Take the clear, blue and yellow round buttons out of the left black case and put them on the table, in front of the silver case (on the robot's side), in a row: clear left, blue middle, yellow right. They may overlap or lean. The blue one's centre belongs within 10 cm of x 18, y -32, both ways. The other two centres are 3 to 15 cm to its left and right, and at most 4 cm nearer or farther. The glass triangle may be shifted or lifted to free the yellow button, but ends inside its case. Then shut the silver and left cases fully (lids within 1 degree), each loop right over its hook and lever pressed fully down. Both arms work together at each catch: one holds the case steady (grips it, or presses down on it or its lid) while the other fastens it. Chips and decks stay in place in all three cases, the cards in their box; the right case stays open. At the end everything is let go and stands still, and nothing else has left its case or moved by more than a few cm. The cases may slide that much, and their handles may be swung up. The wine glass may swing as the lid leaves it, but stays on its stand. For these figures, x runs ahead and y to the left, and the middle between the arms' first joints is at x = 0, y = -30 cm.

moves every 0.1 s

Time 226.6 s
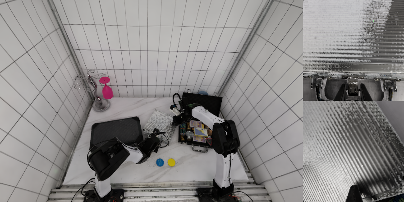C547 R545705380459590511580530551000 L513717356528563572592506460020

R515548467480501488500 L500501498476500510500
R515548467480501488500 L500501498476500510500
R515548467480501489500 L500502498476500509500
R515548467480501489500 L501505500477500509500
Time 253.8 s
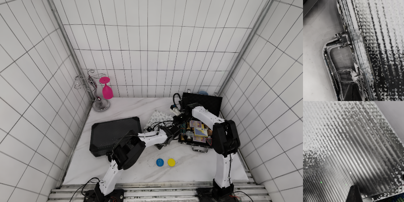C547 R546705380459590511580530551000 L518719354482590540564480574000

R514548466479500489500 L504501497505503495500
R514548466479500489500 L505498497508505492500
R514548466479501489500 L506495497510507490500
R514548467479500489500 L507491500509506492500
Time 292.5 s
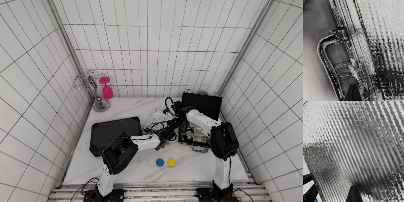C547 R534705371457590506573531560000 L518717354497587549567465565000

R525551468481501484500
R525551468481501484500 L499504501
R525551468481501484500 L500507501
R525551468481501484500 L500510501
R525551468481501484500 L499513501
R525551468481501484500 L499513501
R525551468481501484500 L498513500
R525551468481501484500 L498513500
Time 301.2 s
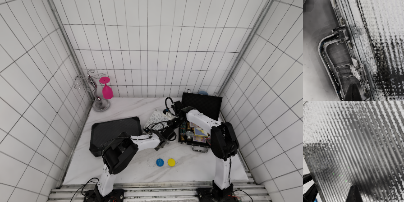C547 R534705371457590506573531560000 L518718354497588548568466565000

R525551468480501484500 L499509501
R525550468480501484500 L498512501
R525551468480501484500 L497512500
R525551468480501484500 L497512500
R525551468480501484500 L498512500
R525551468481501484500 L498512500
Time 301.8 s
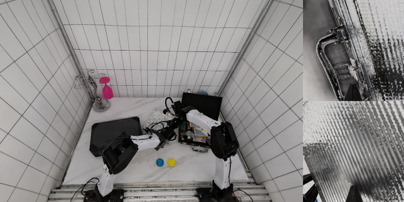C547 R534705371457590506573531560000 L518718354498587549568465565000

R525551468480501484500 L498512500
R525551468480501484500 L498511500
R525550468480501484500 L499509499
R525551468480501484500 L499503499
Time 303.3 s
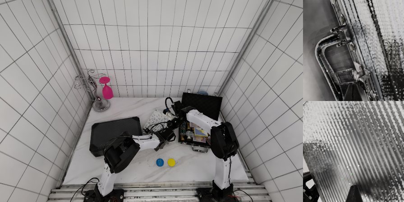C547 R534705371457590506573531560000 L517721355497587549569466564000

R525550468481501484500 L497498501
R525551468480501484500 L498498500
R525551468480501484500 L498498500
R525550468481501484500 L498498500
R525551468480501484500 L498498500
R525551468480501484500 L498498500
R525551468480501484500 L499498500
R525551468480501484500 L499498500
R525551468481501484500 L500498501
R525551468480501484500 L500498501
R525551468480501484500 L500498501
R525551468480501484500 L500498501
R525550468481501484500
R525551468481501484500 L500498501
R525551468480501484500 L500498501
R525551468480501484500 L500498501
R525551468480501484500 L500498501
R525550468481501484500 L500498501
R525550468481501484500 L500498501
R525551468480501484500 L500498501
R525551468480501484500 L500498501
R525551468480501484500 L499498502
R525551468480501484500 L498499502
R525551468480501484500 L498499502
R525551468480501484500 L498499502
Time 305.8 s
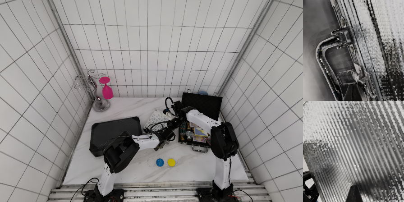C547 R534705371457590506573531560000 L517721355498587548568466565000

R525551468480501484500 L498500502
R525551468480501484500 L498500501
R525551468480501484500 L498500501
R525551468480501484500 L498501501
R525551468481501484500 L498501501
R525551468480501484500 L498501501
R525551468480501484500 L497501500
R525551468481501484500 L497501500
R525551468480501484500 L498501500
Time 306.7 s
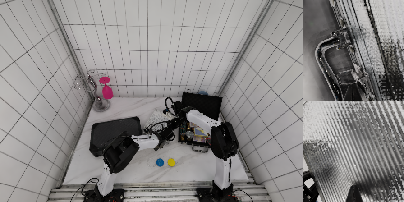C547 R534705371457590506573531560000 L517721355498587548568466564000

R525551468480501484500
R525551468480501484500
R525551468480501484500
R525551468480501484500
R525550468481501484500
R525551468480501484500
R525551468480501484500
R525551468480501484500
R525551468480501484500
R525551468480501484500
R525551468480501484500
R525550468480501484500 L499499501
R525551468480501484500 L499498501
R525550468481501484500 L499499501
R525551468480501484500 L499499501
R525551468480501484500 L499498501
R525550468481501484500 L499498501
R525551468480501484500 L499499501
R525551468480501484500 L499499501
R525551468480501484500 L499498501
R525551468481501484500 L499499501
R525551468480501484500 L499499501
R525551468480501484500
R525551468480501484500 L499499501
R525551468480501484500
R525550468481501484500
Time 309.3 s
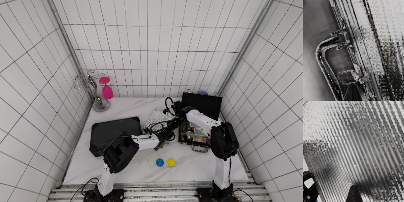C547 R534705371457590506573531560000 L517720355498588548568466564000

R525551468481501484500
R525551468480501484500 L499498501
R525551468480501484500 L499497500
R525551468480501484500 L499497500
R525551468480501484500 L499498501
R525551468480501484500
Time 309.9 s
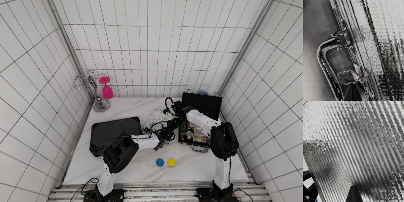C547 R534705371457590506573531560000 L517720355498588548568466565000

R525550468481501484500
R525550468481501484500
R525551468480501484500
R525551468480501484500
R525551468480501484500
R525551468480501484500
R525551468480501484540 L502494499
R525551468481501484540 L502489498
R529553471482501482540 L502476497
R535557477483503480522 L504465494
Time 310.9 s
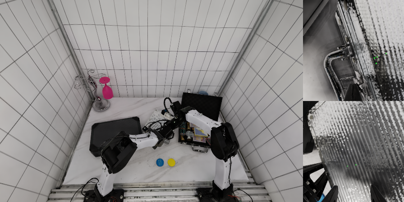C547 R530703367452588502569537562050 L513716357493586550568467566000

R537559478483503478515 L512471490499502497500
R540561481484504477505 L516483488498503496500
R541561482484505477500 L516498486496504496500
R541561482484505477500 L516506484495504497500
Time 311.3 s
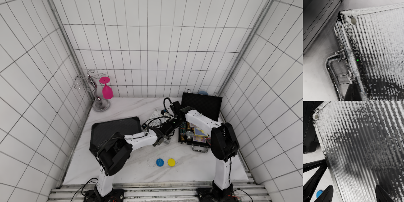C547 R529702366451587501568537563059 L512709358492585552567466566000

R541561482484505477500 L517505485495505496500
R541562482484505477500 L518505485495505495500
R541561482484505477500 L517505487495504495500
R541562482484505477500 L514505489496503496500
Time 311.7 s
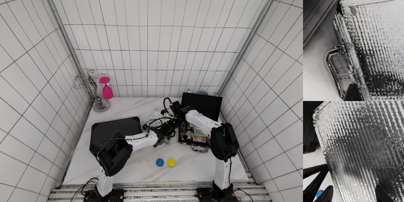C547 R529702366451587501568537563059 L514709356494586551568466565000

R541561482484505477500 L509503494497502497500
R541561482484505477500 L505502498
R541561482484505477500 L502502500
R541562482484505477500
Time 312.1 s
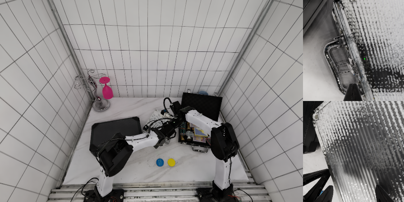C547 R529702366451587501568537563059 L516710354497587549568466565000

R541562482484505477500
R500500500500500500500 L500500500
hold
R502502500
R503503499
R503503499
R508491497 L493488503497497498500
R514479494 L486476505494494496500
R516475491501505498500 L479469513489490493500
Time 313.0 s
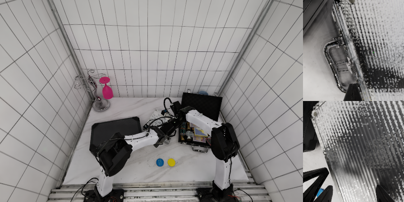C547 R531702365453588500569537562060 L516707355498589546565467568000

R516472490503509499500 L472467521486486491500
R510475494504508501500 L477476514488490493500
R506481497506513501500 L478485511486490494500
R505487499508518501500 L477494509482490494500
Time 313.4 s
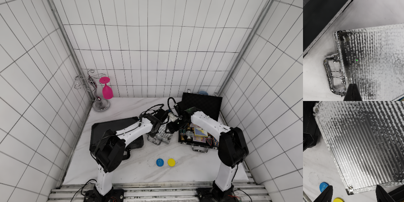C547 R536698362455589506575534557060 L509697364501593538553467579000

R507491497509523501500 L478497516479487492500
R504486500511525502500 L474503521478484491500
R500483504513526503500 L477511513477486492500
R499484506514527503500 L481513505476487492500
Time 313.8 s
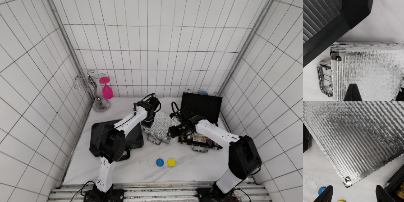C547 R540698357461590521587528541060 L502694375507597524536475590000

R499487506514528502500 L487517499481491494500
R497487506514528502500 L490521497485494496500
R494488506514529503500 L493523492489497498500
R492489505514529503500 L497523493492499499500
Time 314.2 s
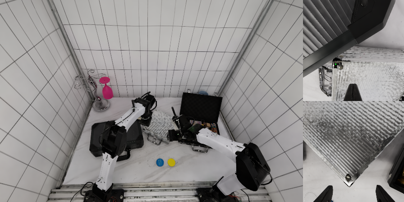C547 R539699353470588537595523522060 L500698376510598514529483594000

R487492504515530503500 L497521495495499499500
R482494503515530503500 L496521496496499500500
R477496503515531504500 L496521497496499500500
R475499504515532504500 L497519499497499500500
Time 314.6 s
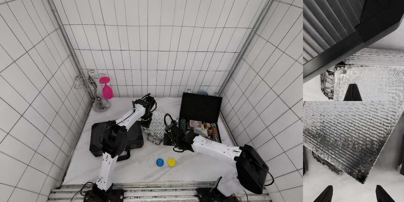C547 R533701349482584551598520503060 L500701375511599512529485594000

R475505504514533503500 L497517499
R474505504514533503500 L496516498497499500500
R473499508515531504500 L493521494494499502500
R476498510515530504500 L491527490491499504500
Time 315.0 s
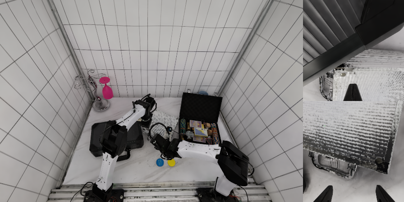C547 R524707346497579561596519480060 L500702375511599512529485594000

R481503513512525503500 L489531487489499505500
R485506514510520502500 L488532485489498505500
R487506513508515502500 L488529485489498505500
R491500511507510502500 L488526485490498505500
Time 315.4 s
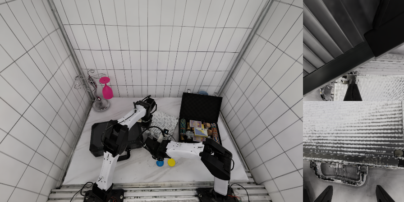C547 R519712348507575566591522466060 L500705375509599510530488595000

R490499510506508502500 L487529484489499506500
R491499510506506501500 L486531482488499506500
R489501510505505501500 L485533481487499507500
R490502508505505500500 L485535481486499507500
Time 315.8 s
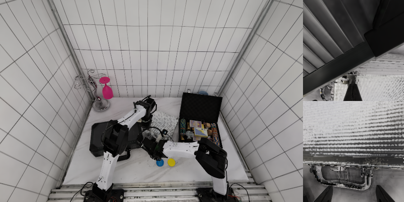C547 R517714350509574567590523462060 L500705375509599510530488595000

R490500508504504500500 L484536480486499507500
R489499508505504501500 L484538479485499508500
R490500508504504500500 L484539478485499508500
R492500507504504500500 L483540478485498508500
